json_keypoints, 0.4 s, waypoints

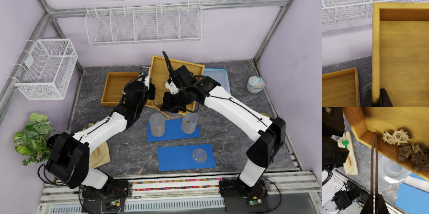R 283 43 222, 10 60 -79, 13 -80 -59, 8. L 425 108 241, 95 -22 -24, -24 -97 -6, 8. Camera -126 38 888, 53 2 -85, 0 -100 -2
{"right": {"points": [270.1, -29.7, 316.9, 281.0, 53.9, 230.4, 284.5, 31.5, 213.8]}, "left": {"points": [311.9, 134.2, 269.8, 421.9, 94.2, 240.0, 428.8, 121.7, 241.8]}}

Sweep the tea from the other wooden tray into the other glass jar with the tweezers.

{"right": {"points": [267.8, -51.5, 311.2, 280.0, 28.6, 222.1, 282.4, 12.7, 210.3]}, "left": {"points": [312.3, 134.3, 269.3, 423.3, 97.8, 240.1, 428.1, 117.2, 241.3]}}
